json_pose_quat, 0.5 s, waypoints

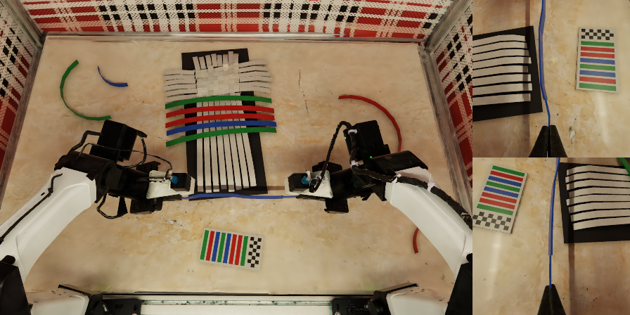R 241 -144 94, 3 63 -77, 100 5 8, 1. L 239 133 96, 2 -64 -77, -100 5 -7, 1. Camera -2 8 859, 40 -1 -92, -1 -100 1
{"right": {"position": [0.241, -0.144, 0.094], "rotation": [0.214, -0.639, -0.692, -0.259], "gripper": 0.001}, "left": {"position": [0.239, 0.133, 0.096], "rotation": [0.221, 0.639, -0.691, 0.255], "gripper": 0.001}}

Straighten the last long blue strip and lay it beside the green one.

{"right": {"position": [0.250, -0.176, 0.070], "rotation": [0.145, -0.693, -0.668, -0.231], "gripper": 0.000}, "left": {"position": [0.246, 0.164, 0.077], "rotation": [0.166, 0.682, -0.667, 0.250], "gripper": 0.000}}
